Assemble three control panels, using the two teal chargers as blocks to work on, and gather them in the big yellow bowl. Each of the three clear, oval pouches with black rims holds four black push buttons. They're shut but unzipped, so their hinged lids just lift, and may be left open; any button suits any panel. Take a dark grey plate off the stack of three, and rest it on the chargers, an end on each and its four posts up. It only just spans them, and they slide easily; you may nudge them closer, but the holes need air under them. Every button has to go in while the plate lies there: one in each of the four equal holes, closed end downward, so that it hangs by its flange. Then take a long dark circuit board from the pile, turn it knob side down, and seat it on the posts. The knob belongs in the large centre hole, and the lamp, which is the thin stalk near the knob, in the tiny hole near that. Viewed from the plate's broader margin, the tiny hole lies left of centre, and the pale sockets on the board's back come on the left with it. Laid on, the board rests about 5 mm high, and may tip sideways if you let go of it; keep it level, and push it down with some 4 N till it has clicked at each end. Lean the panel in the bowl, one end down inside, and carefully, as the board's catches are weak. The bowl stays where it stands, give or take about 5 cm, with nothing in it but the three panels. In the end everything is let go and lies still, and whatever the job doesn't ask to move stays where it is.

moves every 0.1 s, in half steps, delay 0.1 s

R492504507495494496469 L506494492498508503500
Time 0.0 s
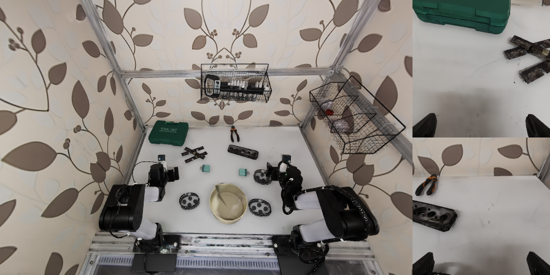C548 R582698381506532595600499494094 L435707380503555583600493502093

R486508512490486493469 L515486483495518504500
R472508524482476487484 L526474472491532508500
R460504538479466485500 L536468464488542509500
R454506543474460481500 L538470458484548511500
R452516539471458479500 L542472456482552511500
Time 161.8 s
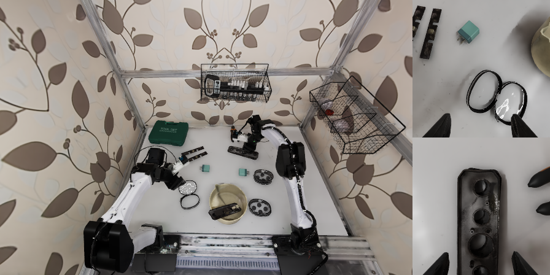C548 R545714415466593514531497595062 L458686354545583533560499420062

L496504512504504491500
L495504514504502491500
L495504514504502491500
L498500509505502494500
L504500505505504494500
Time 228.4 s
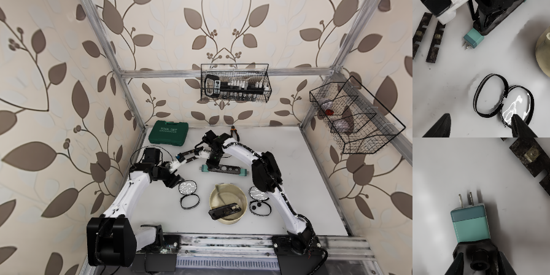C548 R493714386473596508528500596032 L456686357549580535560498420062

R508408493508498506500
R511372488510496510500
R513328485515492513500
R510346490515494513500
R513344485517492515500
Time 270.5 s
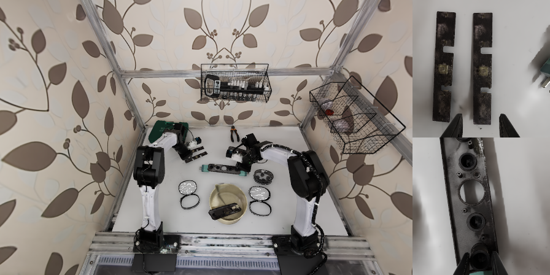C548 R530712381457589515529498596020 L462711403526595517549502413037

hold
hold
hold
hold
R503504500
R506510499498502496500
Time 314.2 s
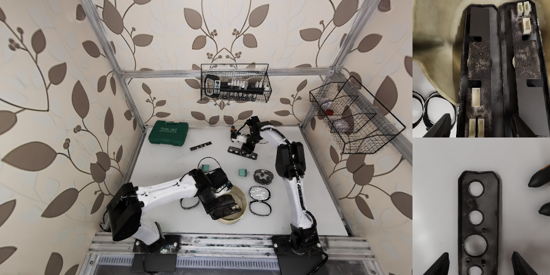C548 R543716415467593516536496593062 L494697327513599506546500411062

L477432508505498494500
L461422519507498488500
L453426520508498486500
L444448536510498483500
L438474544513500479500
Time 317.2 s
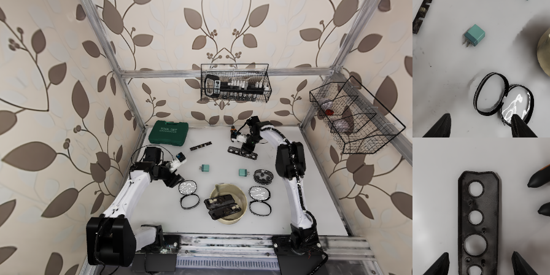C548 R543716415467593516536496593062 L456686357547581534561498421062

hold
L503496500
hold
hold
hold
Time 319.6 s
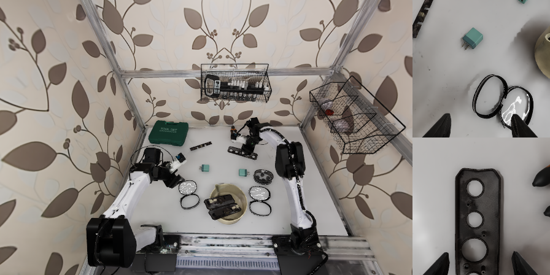C548 R543719416467593516536496593062 L457686357550579535559498420062

R499526492
R499516492
R498508496
hold
hold
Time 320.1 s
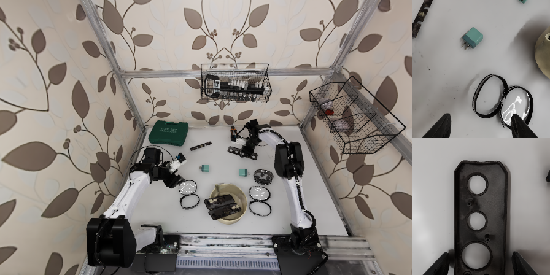C548 R543722415468594515537498593062 L457686357549580535559498420062

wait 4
R500500497500500500494
R500500497500500500494
R500500497498500499488
R501500496498500499488
R502500497500500497488
R501500498500500497490
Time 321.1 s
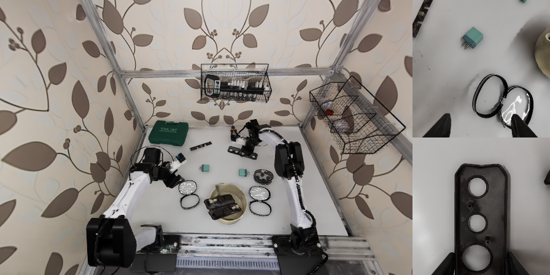C548 R543722415467593515537498593050 L457686357549580535560498420062

R501500498500500497494
R501500498500500497494
R501500498500500497494
R501500498500500497504
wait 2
R500474497503500500500
R500448497507498500500
R476430472507494500500
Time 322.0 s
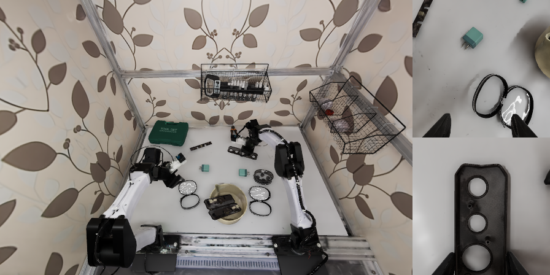C548 R543722415467593515537498593050 L457686357549580535560498420062

R449410448507490500500
R432404437509486502500
R427404444513486502500
R440418453513488502500
R448432456510492503500
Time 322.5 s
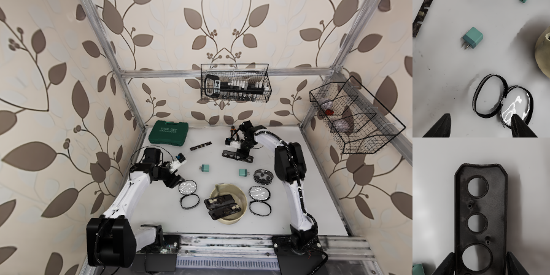C548 R532715402466594510528500596050 L457686357549580535560498420062

R449436458510492503500
R446436458512492504500
R442440457514490505500
R443446463514492505500
R448454469514492505500
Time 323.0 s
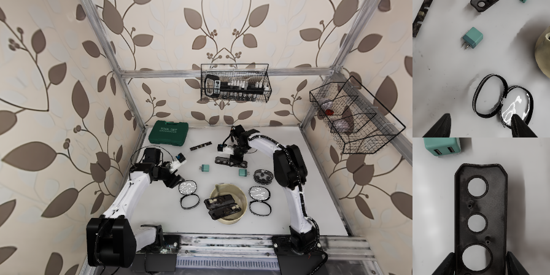C548 R521712389465594506521502598050 L457686357549580535560498420062

R461458482514496505500
R474468491515498503500
R483472500515500503500
R485474507515500503500
R487472511515500503500
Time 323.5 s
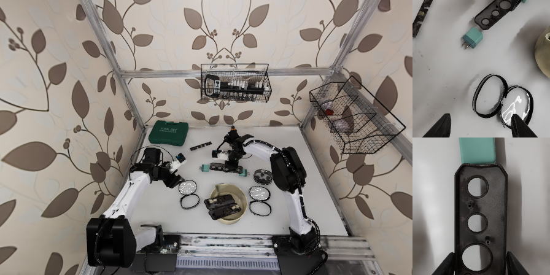C548 R515714382465594503516503599050 L457686357549580535560498420062

R489470512515500503500
R490474510515500503500
R490474510513500502500
R490474510513500502500
R488474509513498502500
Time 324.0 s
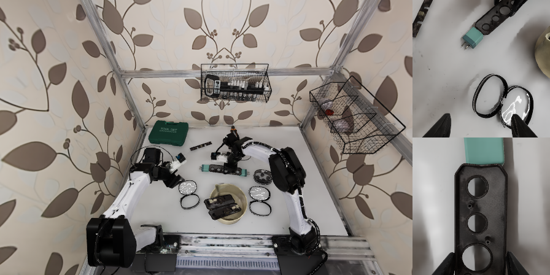C548 R513716381465594504516502599050 L457686357549580535560498420062

R490474510513498502500
R490474510510498503500
R493474510510498503500
R493474510510500503500
R493474510510500503500
R493474510510500503500
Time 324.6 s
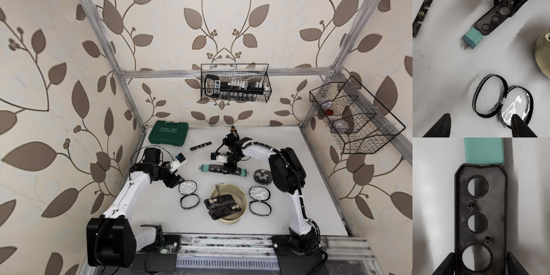C548 R513716381465593505516501599050 L457686357549580535560498420062

R493474510510500503500
R496476509509500502500
R500478510506500502500
R504484508
R504492505
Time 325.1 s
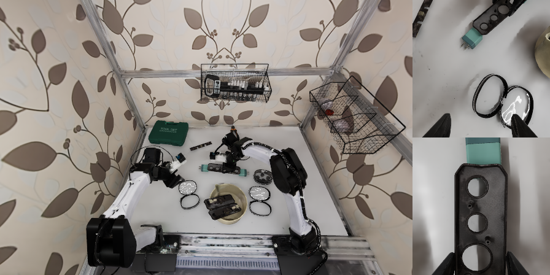C548 R511714381463593508515498599050 L457686357549580535560498420062

R504496505
R502498504
R500496503
hold
hold
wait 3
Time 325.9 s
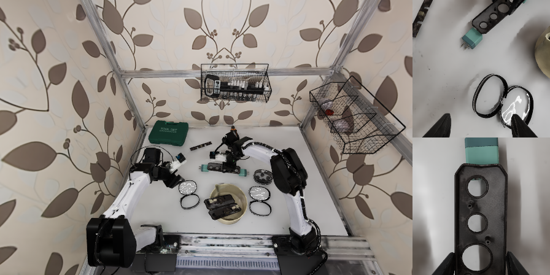C548 R511713382463593508515497599050 L457686357549580535560498420062

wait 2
R500508500
R499514502498500499500
R499520502
R499524502498502496500
R499526502
R499526502
R500526503
R500526503
R502526501
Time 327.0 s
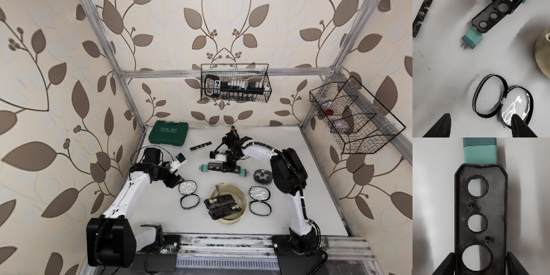C548 R511713382464593509515496599050 L457686357549580535560498420062

R500528500
R500526500
R501524498
R503514500
hold
hold
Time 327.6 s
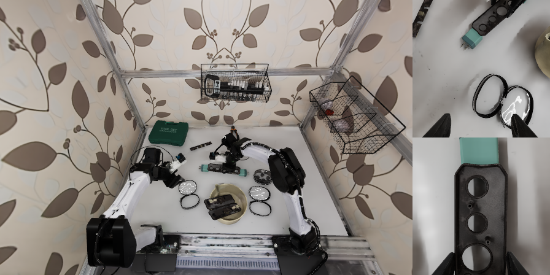C548 R512716382465593508515497599050 L457686357549580535560498420062

hold
hold
hold
R500500497499500502514
R500500497499498502510
R500500497497498500506
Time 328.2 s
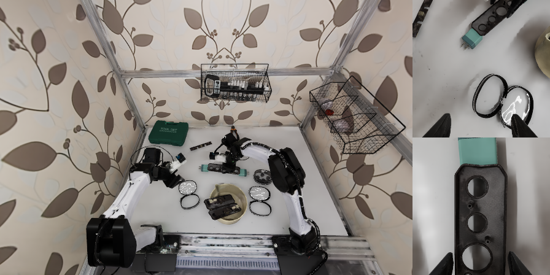C548 R511716383465593508516497599058 L457686357549580535560498420062

R501502496
R501502496
hold
R498500496
R502470497505498504500
R507440500510500507500
R534430495510498510500
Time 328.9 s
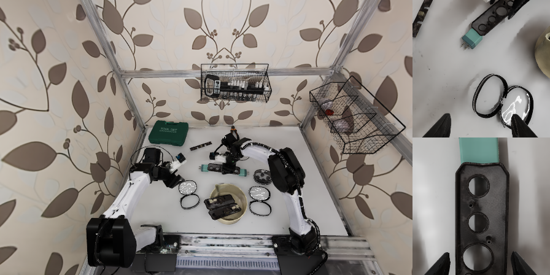C548 R512716382465593508516498599061 L457686357549580535560498420062

R560424490512498511500
R578428485512496511500
R583446485510496510500
R583464479508494509500
R582474476506492509500
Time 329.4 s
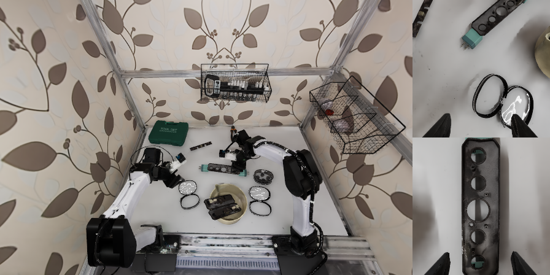C548 R525708380462592510517496599061 L457686357549580535560498420062

R557476483508492509500
R555472486510492510500
R560472482510492510500
R574472477510492510500
R559472484508494509500
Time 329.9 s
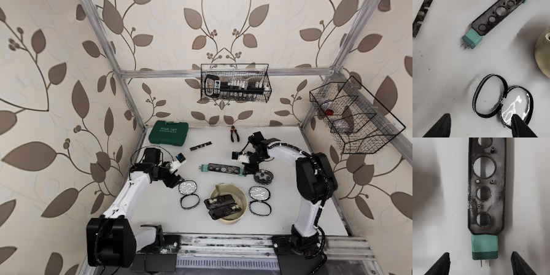C548 R539708376459591509515497599061 L457686357549580535560498420062

R559474481508492509500
R558476478508490509500
R564480470506490509500
R562480473505494506500
R548484476505494506500
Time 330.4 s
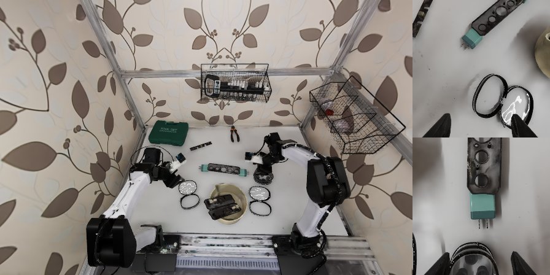C548 R554706375455589512515495599061 L457686357549580535560498420062

R533490475504492505500
R525492476504494505500
R523492479504496505500
R519492481504496505500
R516490485504496505500
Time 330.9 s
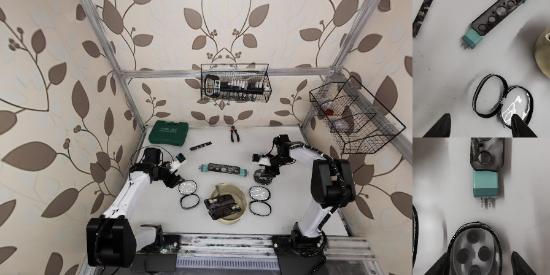C548 R562707372453588511514495599061 L457686357549580535560498420062

R513488485505498504500
R515490483
R515490483
R509488487
R504486488
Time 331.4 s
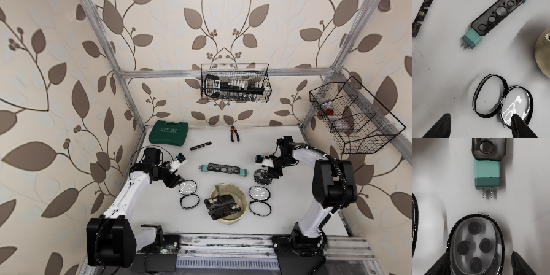C548 R564708372453588512514494599061 L457686357549580535560498420062

R498486489
R500484490
R499484492
R499484492
R499486492
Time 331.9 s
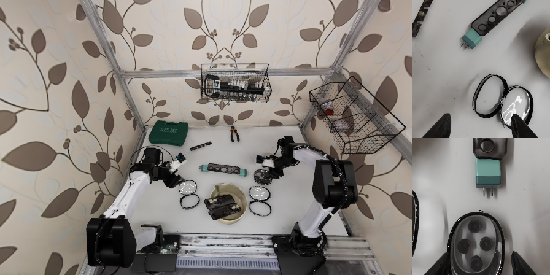C548 R565708371453587512513493599061 L457686357549580535560498420062

R500492493
R499498494
R501502496
hold
hold
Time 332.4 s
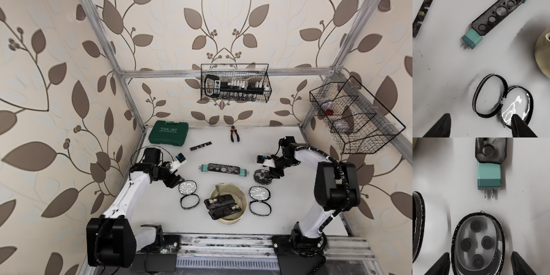C548 R565706370452587513513492599061 L457686357549580535560498420062

hold
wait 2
R500514503499502502533
R499526504499502502533
R501528506499502502517
R500532507497502500500
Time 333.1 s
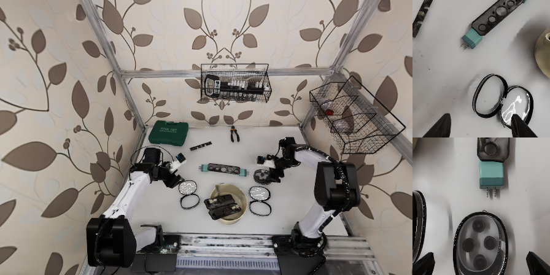C548 R565707370452587513513493599093 L457686357549580535560498420062

R498534509494502501500
R500536507493502500500
R499534504493502500500
R499532504493502500500
R499532504493502500500
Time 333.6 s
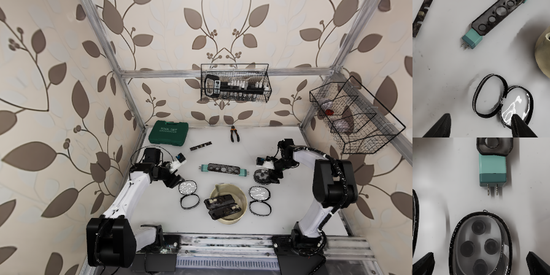C548 R565711370451587511514495599093 L457686357549580535560498420062

R499532504493502500500
R499526504494502501500
R499520504
R499516504
R500514503
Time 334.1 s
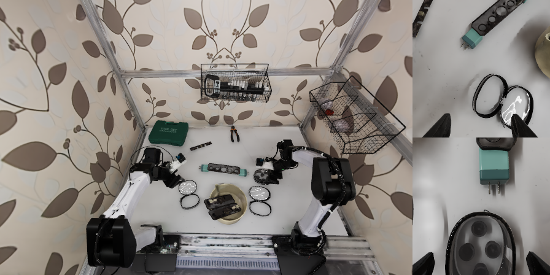C548 R565713370451587509514497599093 L457686357549580535560498420062

R500516503
R500516503
R500512503
R499506502
hold
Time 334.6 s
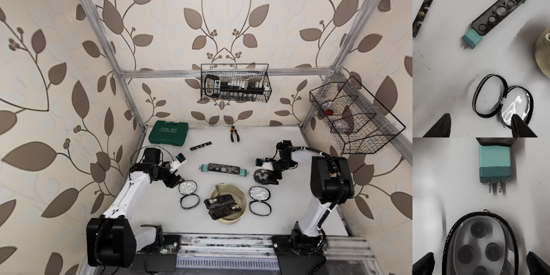C548 R565715370451587508514498599093 L457686357549580535560498420062

R499500502500502500495
R500500500500500500495
R500500500500500500494
R500500500500500500494
R500500500500500500494
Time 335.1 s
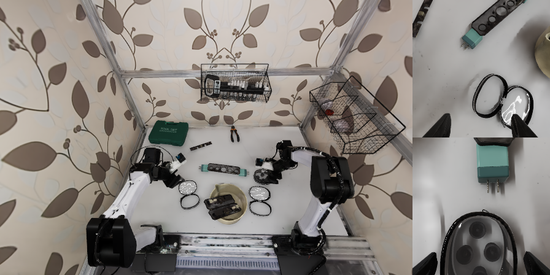C548 R565715370451587509515498599086 L457686357549580535560498420062

R500500500500500500494
R500500500500500500494
R500500500500500500494
R500500500500500500494
R500500500500500500494
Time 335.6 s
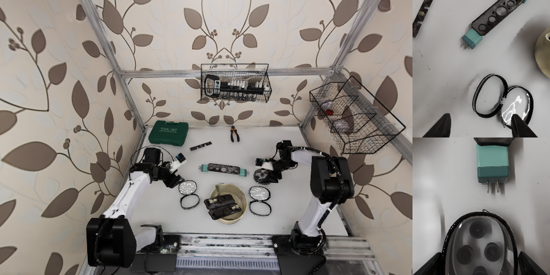C548 R565715370451587509515498599075 L457686357549580535560498420062

R500500500500500500494
R500500500500500500494
R500500500500500500495
R500500500500500500495
R500498497490500500507
